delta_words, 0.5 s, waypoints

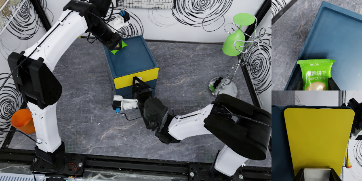R 2 572 410, -33 2 95, -2 -100 1, 36. L -80 522 572, 36 86 35, 66 3 -75, 37. Camera 763, 0 84 55, 100 0 0

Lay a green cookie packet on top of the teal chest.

R left 1 down 1 away 9 tipleft 1 close 8 L right 1 down 12 near 7 tipnear 2 cw 1 open 17
